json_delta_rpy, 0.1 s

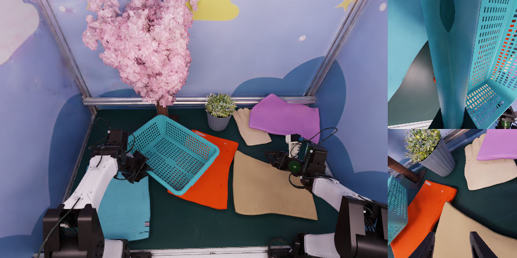R 358 -268 126, 74 49 -46, 18 -80 -57, 46. L 288 224 135, 27 -47 -84, 68 -53 51, 13. Camera -125 78 885, 64 -3 -77, -3 -100 2

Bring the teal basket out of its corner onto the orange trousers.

{"right": {"position": {"x": -0.7, "y": 4.8, "z": -1.4}, "rotation": {"roll": 3.4, "pitch": 1.9, "yaw": 1.4}}, "left": {"position": {"x": 3.3, "y": -9.3, "z": -3.0}, "rotation": {"roll": 0.1, "pitch": -0.1, "yaw": -4.1}, "grip": 0.00}}
